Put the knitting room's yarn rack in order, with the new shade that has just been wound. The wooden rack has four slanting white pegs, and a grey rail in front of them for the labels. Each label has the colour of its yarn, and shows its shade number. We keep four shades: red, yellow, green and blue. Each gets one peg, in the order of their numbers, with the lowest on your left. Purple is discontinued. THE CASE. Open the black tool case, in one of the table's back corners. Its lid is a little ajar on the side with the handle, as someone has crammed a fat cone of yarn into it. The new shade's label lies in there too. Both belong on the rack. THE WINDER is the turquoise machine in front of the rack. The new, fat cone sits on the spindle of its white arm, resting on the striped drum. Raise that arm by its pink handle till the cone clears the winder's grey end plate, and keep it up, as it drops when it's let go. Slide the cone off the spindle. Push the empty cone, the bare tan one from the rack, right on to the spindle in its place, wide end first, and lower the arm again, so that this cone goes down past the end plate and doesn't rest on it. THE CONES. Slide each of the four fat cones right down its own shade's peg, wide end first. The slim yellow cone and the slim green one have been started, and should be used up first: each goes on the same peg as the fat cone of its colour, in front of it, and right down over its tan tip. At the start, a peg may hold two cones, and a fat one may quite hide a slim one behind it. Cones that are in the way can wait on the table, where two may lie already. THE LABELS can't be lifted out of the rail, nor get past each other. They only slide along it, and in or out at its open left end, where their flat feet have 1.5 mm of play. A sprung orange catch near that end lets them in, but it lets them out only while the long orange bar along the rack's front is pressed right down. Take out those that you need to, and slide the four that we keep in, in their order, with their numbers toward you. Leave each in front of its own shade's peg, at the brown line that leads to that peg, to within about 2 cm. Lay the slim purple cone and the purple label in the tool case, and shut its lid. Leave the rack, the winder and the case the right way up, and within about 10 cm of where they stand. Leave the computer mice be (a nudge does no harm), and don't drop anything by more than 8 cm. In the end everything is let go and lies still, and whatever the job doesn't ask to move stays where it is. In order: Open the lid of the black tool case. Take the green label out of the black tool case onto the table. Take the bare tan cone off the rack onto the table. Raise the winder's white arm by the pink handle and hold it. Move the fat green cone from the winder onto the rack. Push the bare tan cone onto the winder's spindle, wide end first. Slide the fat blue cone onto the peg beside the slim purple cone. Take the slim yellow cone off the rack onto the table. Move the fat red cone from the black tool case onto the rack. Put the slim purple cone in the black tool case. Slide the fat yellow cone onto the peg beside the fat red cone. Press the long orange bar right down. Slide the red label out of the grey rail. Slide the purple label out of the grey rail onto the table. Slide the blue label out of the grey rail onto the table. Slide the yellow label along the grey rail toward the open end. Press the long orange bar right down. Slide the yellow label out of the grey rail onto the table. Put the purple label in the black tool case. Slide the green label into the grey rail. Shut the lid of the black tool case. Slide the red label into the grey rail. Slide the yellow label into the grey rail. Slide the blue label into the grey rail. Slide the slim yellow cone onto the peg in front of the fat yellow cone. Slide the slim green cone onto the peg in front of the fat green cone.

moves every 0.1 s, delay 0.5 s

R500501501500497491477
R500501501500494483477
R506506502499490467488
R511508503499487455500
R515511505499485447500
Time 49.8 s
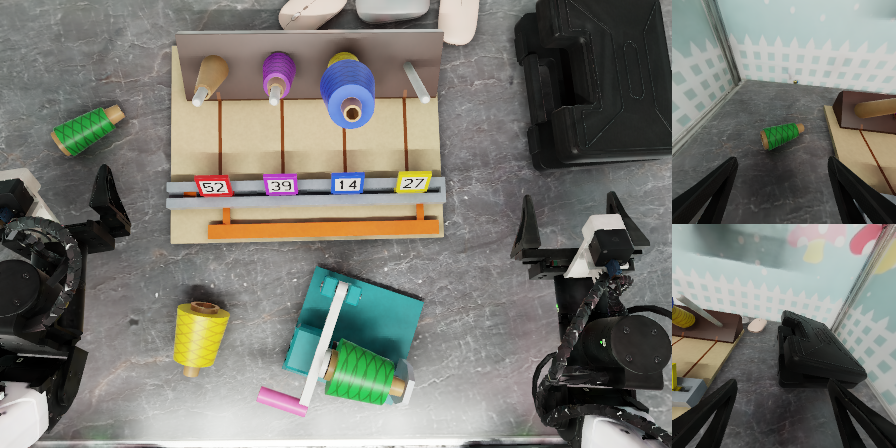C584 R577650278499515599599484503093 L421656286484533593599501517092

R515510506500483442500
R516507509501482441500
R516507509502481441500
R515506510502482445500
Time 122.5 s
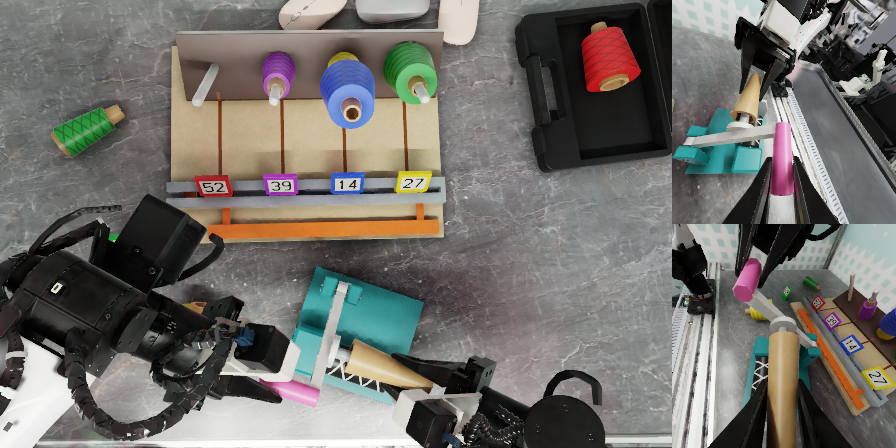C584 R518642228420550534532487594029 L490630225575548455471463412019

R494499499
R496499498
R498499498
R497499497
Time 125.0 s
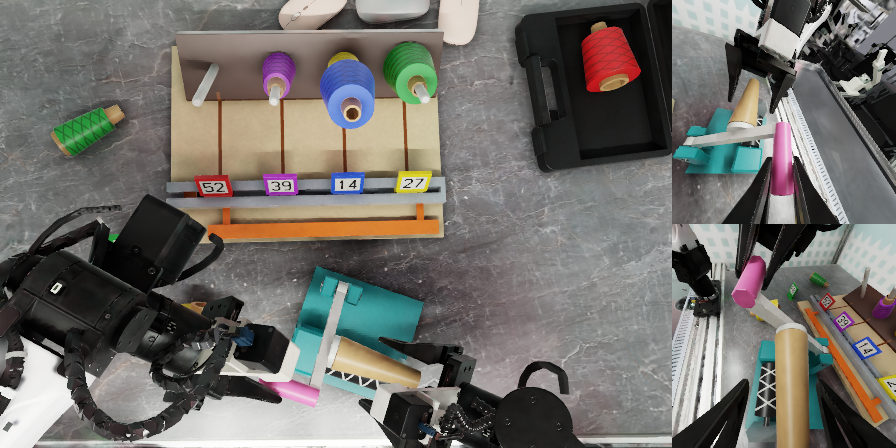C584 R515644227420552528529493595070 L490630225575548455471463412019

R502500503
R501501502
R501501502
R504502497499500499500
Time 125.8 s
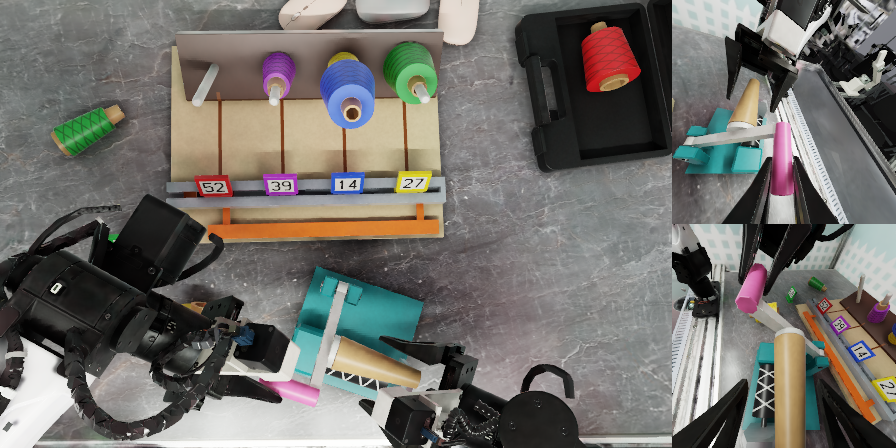C584 R515643228419551530529490595070 L490630225575548455471463412019

R522488481497496500500
R516490485498497500500 L501502500503500499500
R510494490498497501500 L501505501505500498500
R504501491497497501500 L500509499510500496500
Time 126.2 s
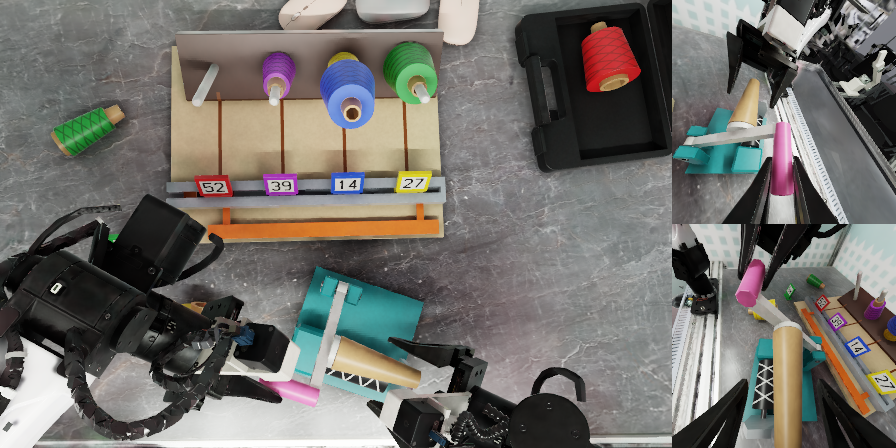C584 R519641227421552532531489595070 L490630225575548455471463412019

R501503493496497501500 L499514497514500495500
R498502493497497501500 L498518495518500494500
R498501494497497501500 L498519495520500493500
R498500495498498501500 L498520495520500493500
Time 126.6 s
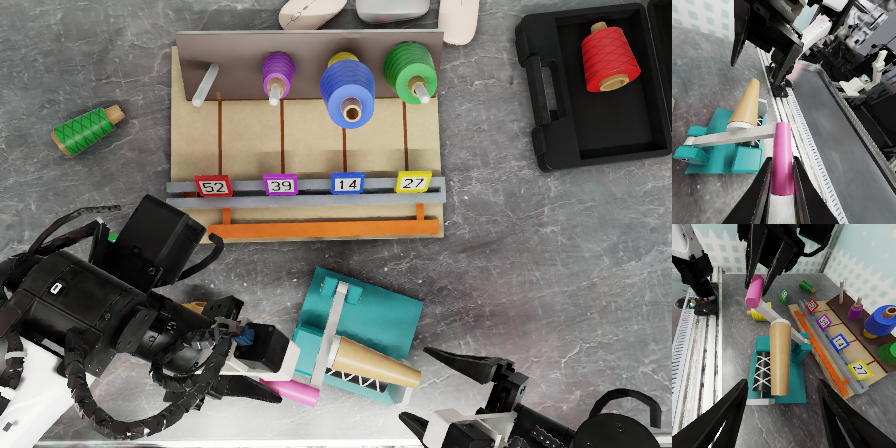C584 R526635225420550535532486594070 L490630225576548456472463412019

R498500495498498501500 L499520496520500494500
R498500496 L499521497520500494500
R498500497 L499521498521500494500
R499500498 L499521498521500494500
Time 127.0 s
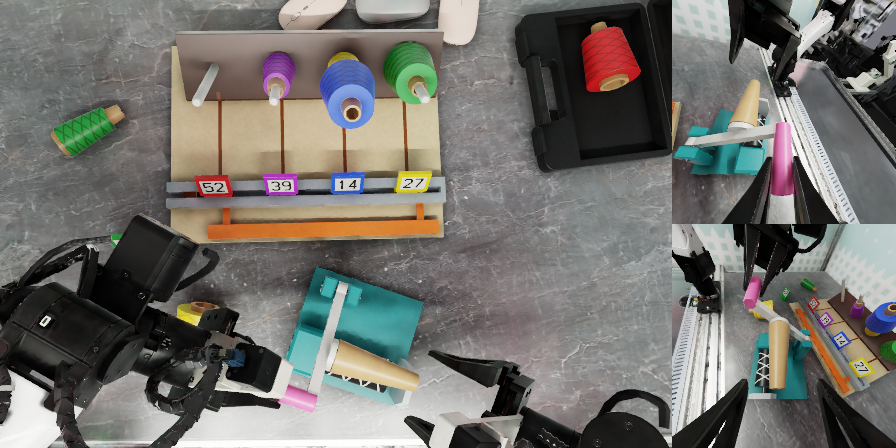C584 R527635225421551534532487594070 L489634223578549462471475408019

L500521499521500494500
L500521500521500494500
L500521501521500494500
L500521501521500494500
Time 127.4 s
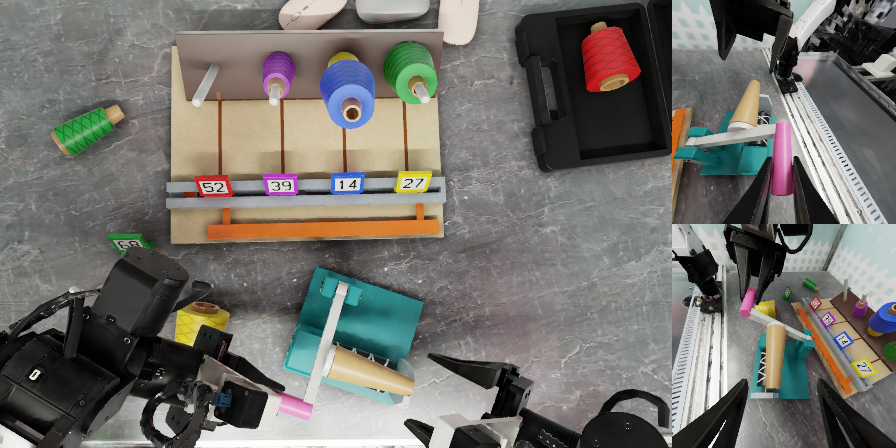C584 R526635224420551532531488595070 L488639219582550470470492405019

L501521502521499494500
L501520502519499495500
L500518502518499496500
L501515503515499497500
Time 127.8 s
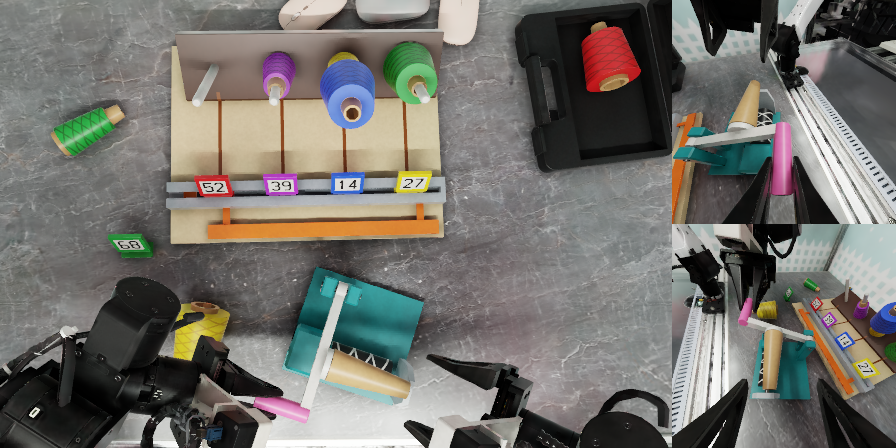C584 R526635224420551532530489595070 L487645217584549478470509405019

L501514503514499497500
L501513503513499498500
L501512504513499498500
L501512504513499498500
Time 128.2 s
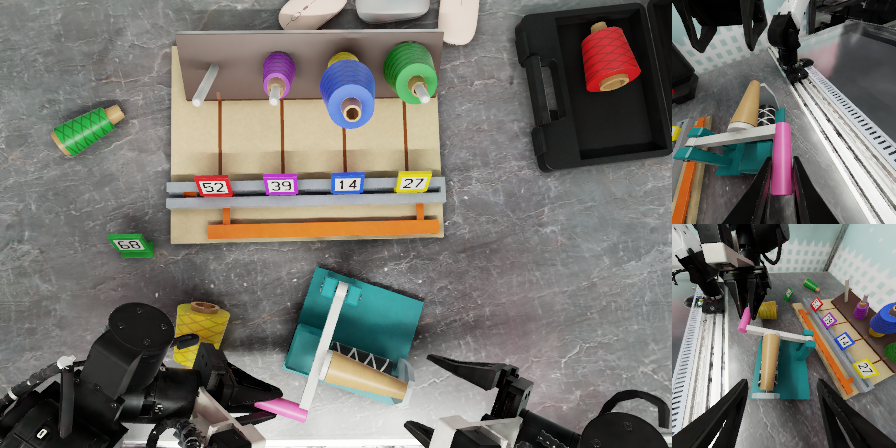C584 R526635224420550532530488595070 L486651216587547486471525408019

L501512504513499498500
L501512504513499498500
L501511504513499498500
L501511505513499498500
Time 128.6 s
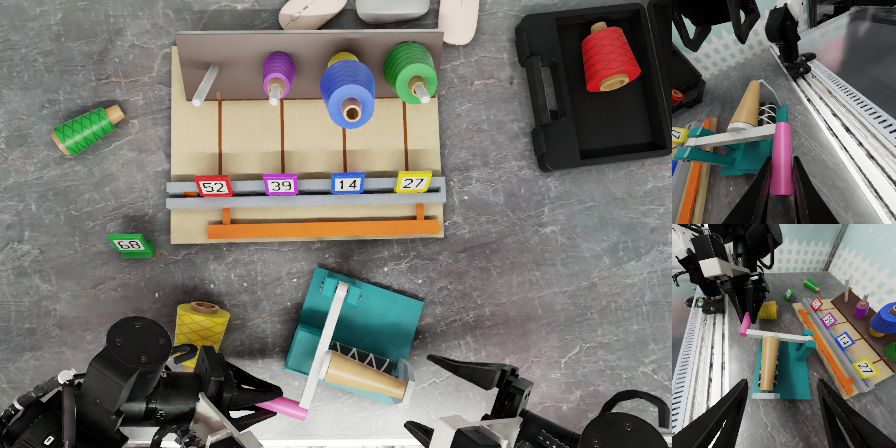C584 R526635224420550532530489595070 L486654215588546489472533410019

L501511505513499498500
L501512505512500498500
L501512505512500498500
L500512504510500499500
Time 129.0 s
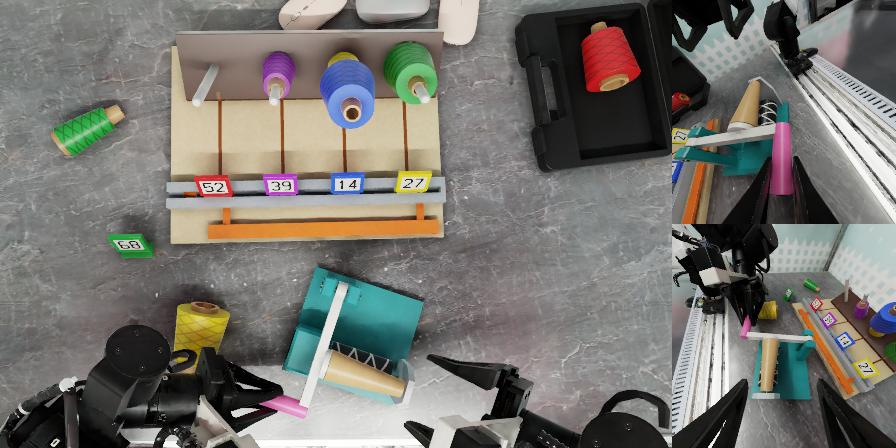C584 R526635224420550532530489595070 L486657215589545493473540412019

L499512503508499500500
L499510502507499501500
L499508502506499501500
L499508502505499501500
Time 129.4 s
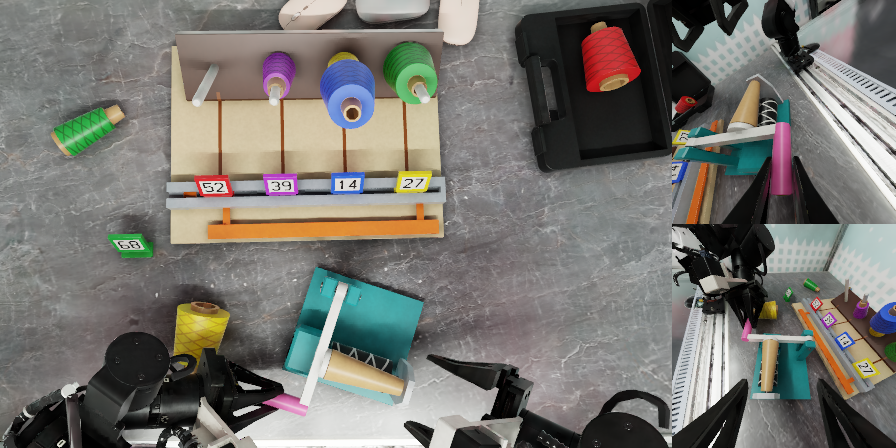C584 R526635224420550532530489595070 L486660215590543495474546415019

L499507502505499501500
L499507502505499501500
L499507502505499502500
L499506502505499502500
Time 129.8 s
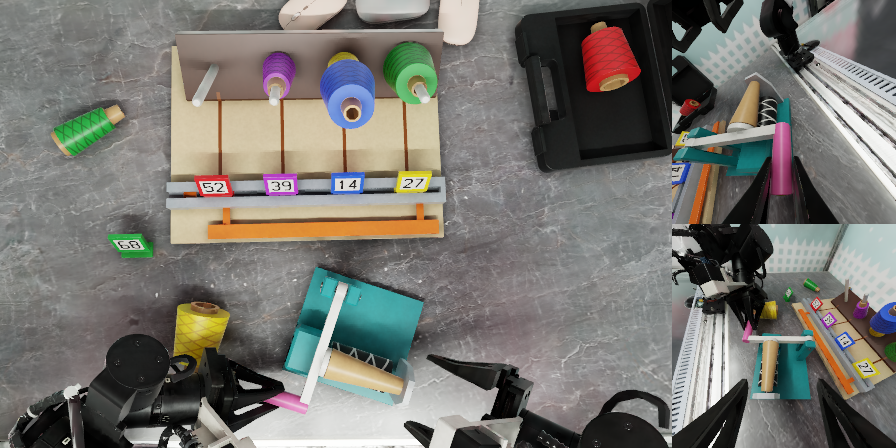C584 R526635224420550532530489595070 L486661215591542496474548416019

L499505502504499502500
L499505502503499502500
L499504502
L499503501
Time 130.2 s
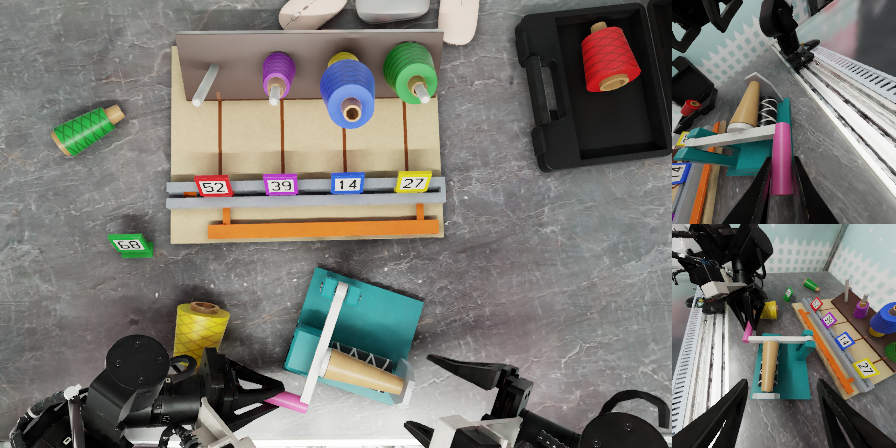C584 R526635224420550532530489595070 L486661215591542496474549417019

L499502501
L499502501
L499501501
L499501501
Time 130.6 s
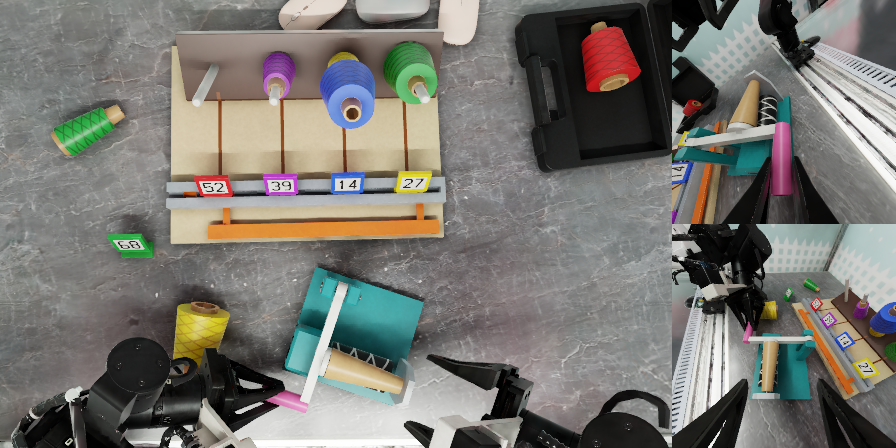C584 R526635224420550532530489595070 L486662215591542498474551418019

hold
hold
hold
hold
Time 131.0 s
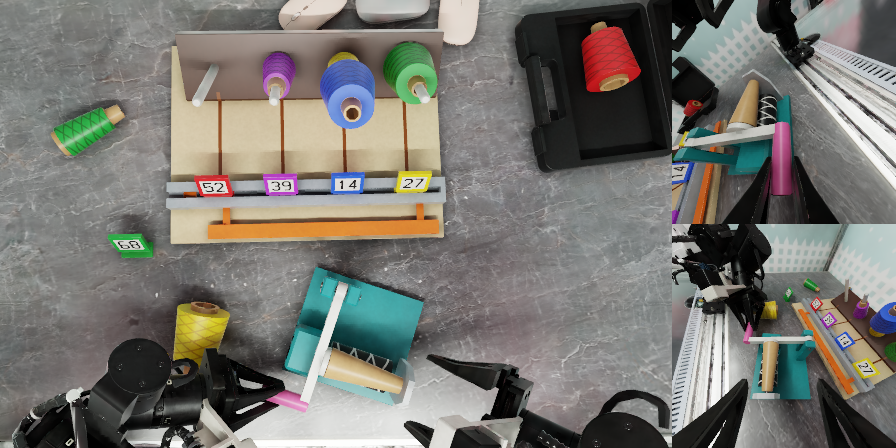C584 R526635224420550532530489595070 L487662215590543498474552419019

L499501501499499500531
L499501501499500500531
L500500499498500500519
L500499497
L500499497
L500499497
L500499498
L500499498
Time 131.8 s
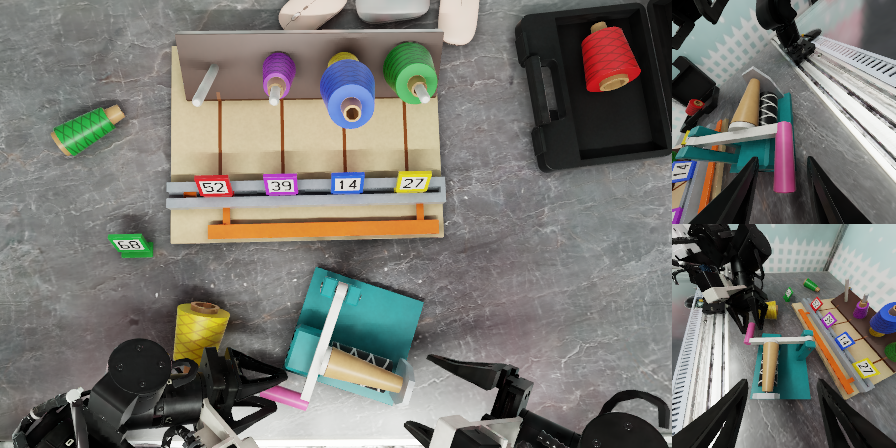C584 R526635224420550532530489595070 L486663216590544500474554420049

L498499496497501500500
L495500494497502500500
L490498494497502501500
L486495495498503500500
L483492495500504500500
L482490495500504499500
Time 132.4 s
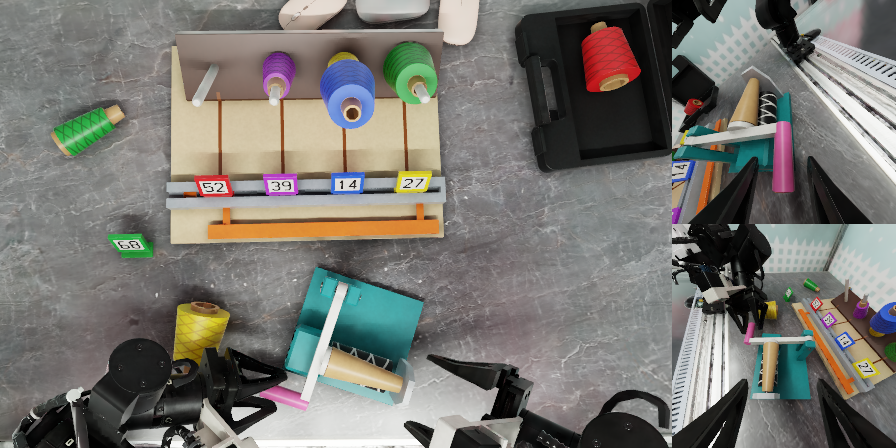C584 R526635224420550532530489595070 L486663216590544499473552419049

L482491495500504500500
L481492495499503501500
L481493500497498506500
L481493506496492510500
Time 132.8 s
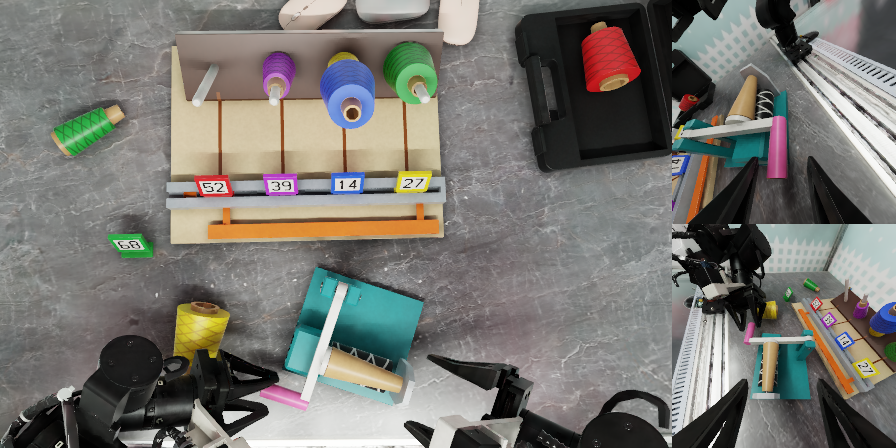C584 R526635224420551532530489595070 L482662215589545498474549417049

L490484526495481517540
L496479547494471524540
L508471566495464525524
L515470574495459523500
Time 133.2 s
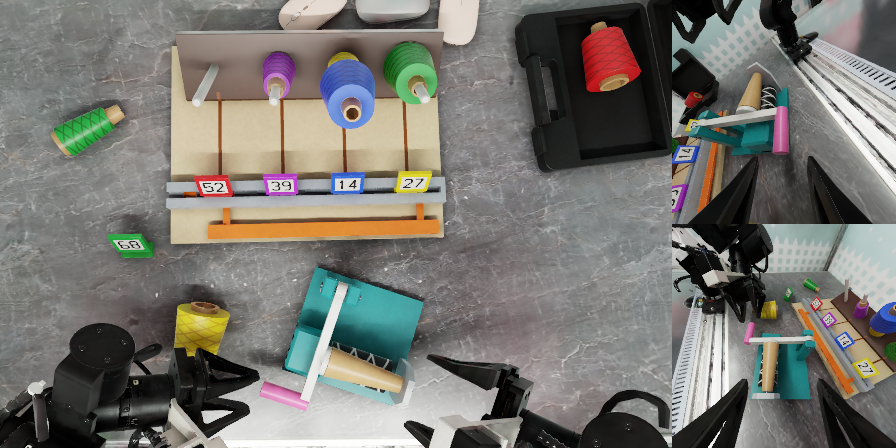C584 R526635224420551532531489595070 L477660216589546499475548416049

L519475575496457520500
L521476576498456518500
L522476577501455514500
L523475578504455511500
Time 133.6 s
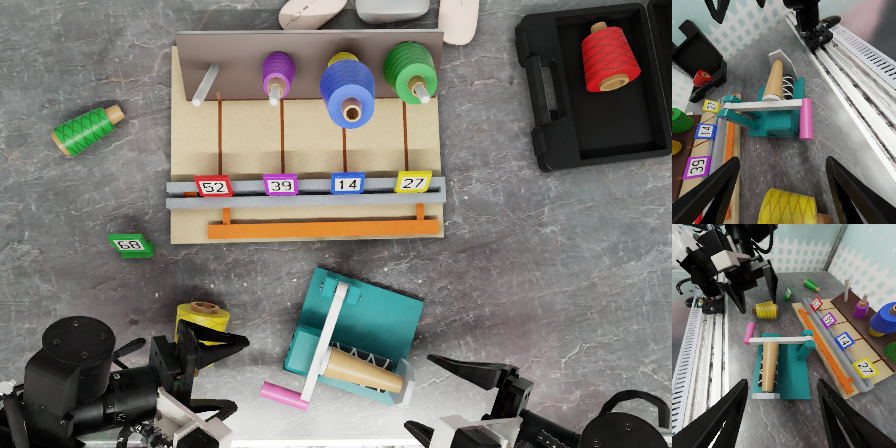C584 R526635224420551532531489595070 L477649228579559515485543411090

L523476578507455507500
L524476578509455504500
L525479575511456501500
L526481572513458498500
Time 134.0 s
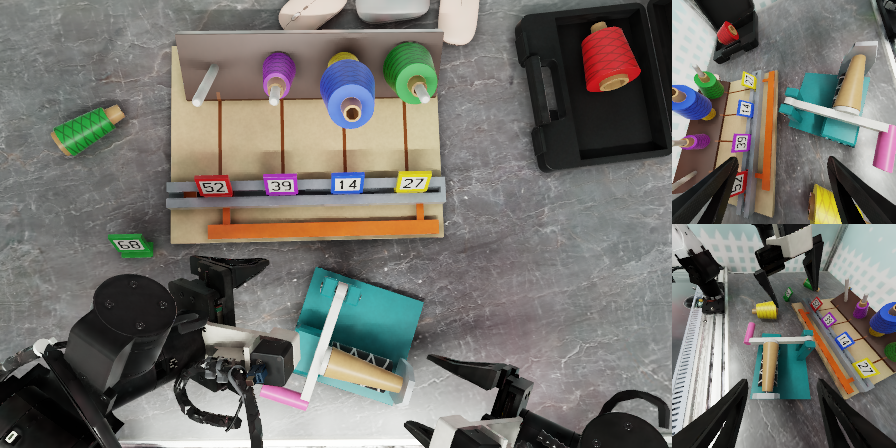C584 R526635224420551532531489595070 L488639251559572538511539409091

L520493560513465497500
L515503549512472497500
L507510533508482499500
L505508524506490499500
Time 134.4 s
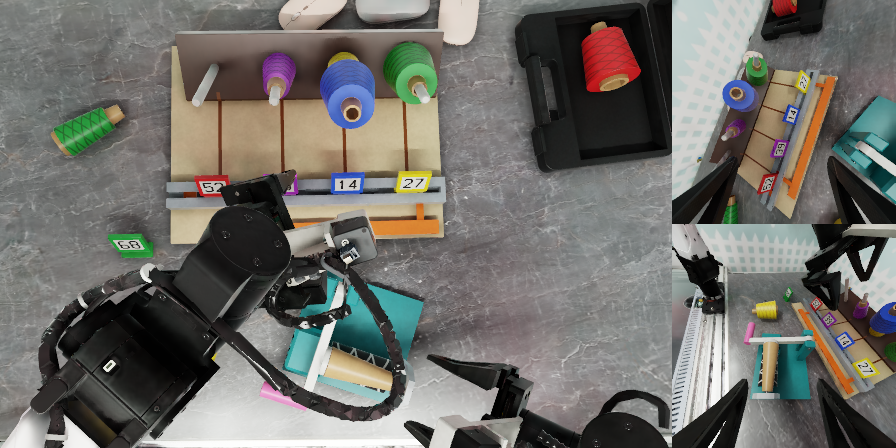C584 R526635224420551532531489595070 L500631275536571560542545421091

L504499516505495499500
L503493512506496498500
L503491511506496498500
L502493509505497499500
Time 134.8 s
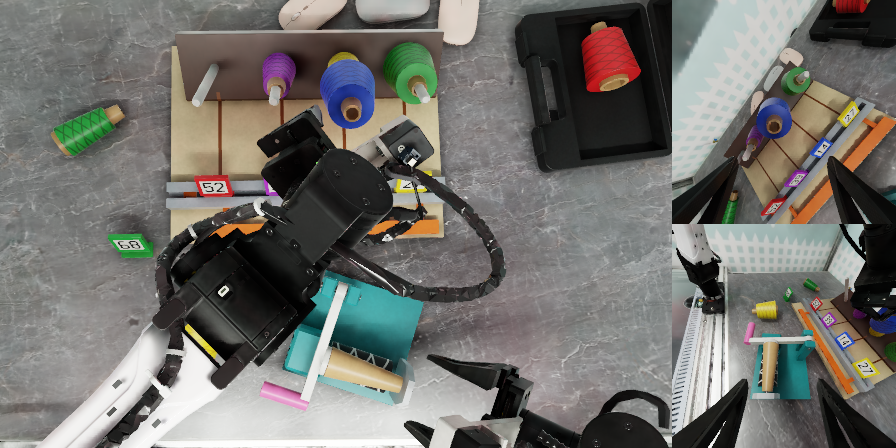C584 R526635224420551532531489595070 L507634291518567572561550439091

L501494509505497500500
L501494509505497500500
L501495508504497500500
L500497505503498500500
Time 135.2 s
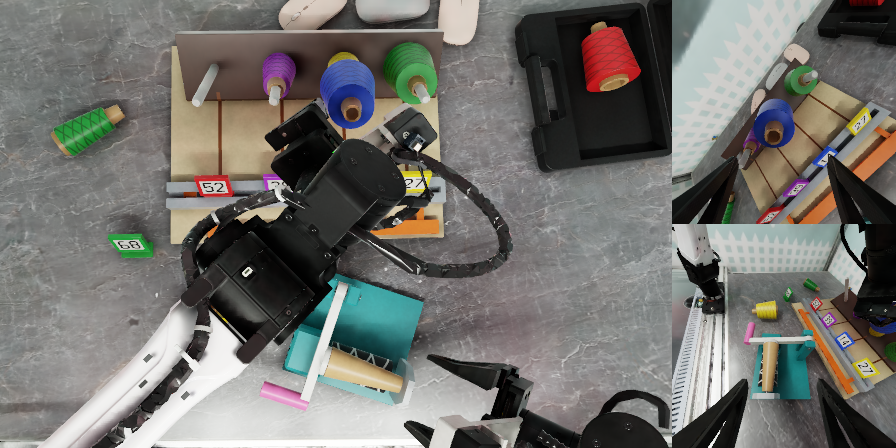C584 R526635224420551532531489595070 L508636292517566573563550440091

L500499503
hold
hold
L500502499
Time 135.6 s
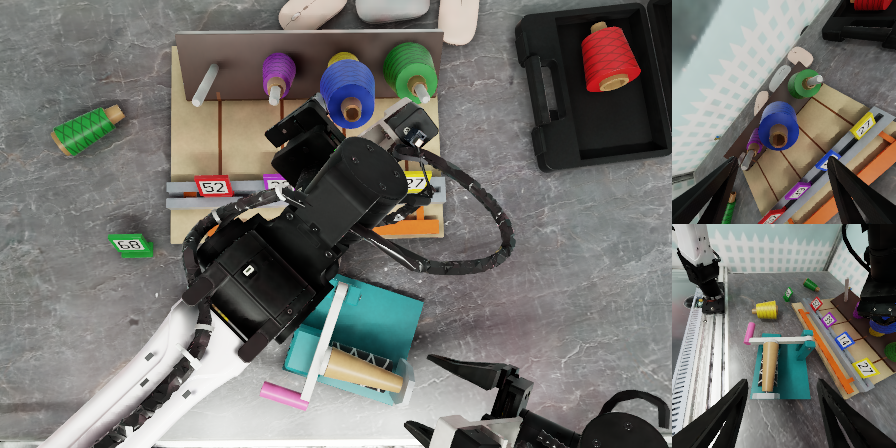C584 R526635224420551532531489595070 L508634294516564575564551443091

L500502498
L500502498
L500503498
L500503498
